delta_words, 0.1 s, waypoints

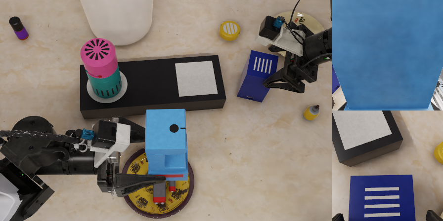R 238 638 399, -55 82 16, 26 -1 96, 87. L -5 547 166, 100 1 1, 1 -2 -100, 64. Camera 745, 2 91 42, 100 -2 0

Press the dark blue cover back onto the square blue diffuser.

R left 10 down 15 ccw 1 tipleft 1 close 1 L up 1 tipaway 0 close 41
